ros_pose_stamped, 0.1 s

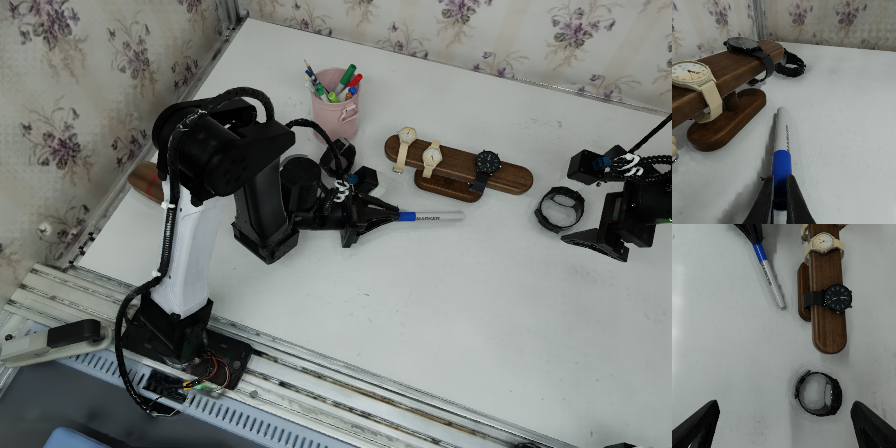R 335 -188 164, 22 57 -79, 97 -1 26, 94. L 317 65 37, 43 -88 -20, -90 -44 -1, 11. Camera -100 14 714, 47 17 -87, 33 -94 -1
right_pose: {position: {x: 0.3352, y: -0.1883, z: 0.1643}, orientation: {x: -0.645, y: -0.694, z: -0.297, w: 0.121}}
right_gripper: {position: 0.0938}
left_pose: {position: {x: 0.3168, y: 0.0647, z: 0.0374}, orientation: {x: 0.656, y: -0.414, z: 0.536, w: 0.333}}
left_gripper: {position: 0.0110}

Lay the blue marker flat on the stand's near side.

right_pose: {position: {x: 0.3351, y: -0.1883, z: 0.1640}, orientation: {x: -0.645, y: -0.694, z: -0.297, w: 0.121}}
right_gripper: {position: 0.0942}
left_pose: {position: {x: 0.3132, y: 0.0686, z: 0.0262}, orientation: {x: 0.662, y: -0.416, z: 0.524, w: 0.338}}
left_gripper: {position: 0.0089}
